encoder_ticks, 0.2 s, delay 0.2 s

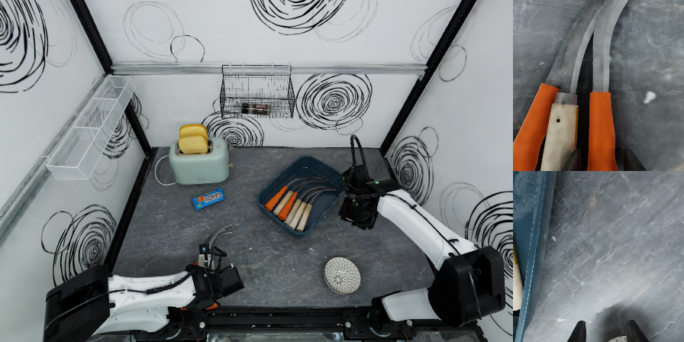R joints 14 81 64 -61 10 43, 276 -262 148, 24 -13 -96, -50 -87 -1, 31. L joints -66 64 18 -39 -32 -74, 137 210 21, 52 12 -84, 17 -98 -4, 31. Camera -132 68 872, 65 -2 -76, -1 -100 1
2211,2966,2771,1356,2166,2541,31,1292,2772,2256,1606,1684,1202,31

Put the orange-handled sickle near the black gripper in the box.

2211,2966,2771,1356,2166,2541,31,1287,2786,2230,1667,1693,1194,31
